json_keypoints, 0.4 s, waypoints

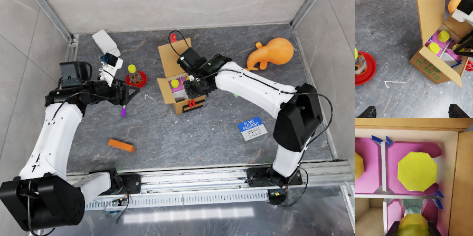R 337 -25 110, 26 9 -96, 30 -95 0, 31. L 321 217 200, 46 -63 -62, -58 -75 33, 74. Camera -21 53 804, 34 0 -94, -5 -100 -2
{"right": {"points": [306.0, -35.0, 225.5, 329.6, -0.6, 110.2, 344.9, -49.0, 110.0]}, "left": {"points": [265.0, 293.2, 274.6, 293.7, 182.2, 215.9, 347.8, 251.9, 185.0]}}

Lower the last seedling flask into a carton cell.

{"right": {"points": [304.3, -36.2, 238.4, 324.3, 3.6, 122.2, 343.7, -59.4, 122.7]}, "left": {"points": [236.3, 292.8, 262.5, 281.0, 197.2, 193.1, 305.9, 264.3, 161.0]}}
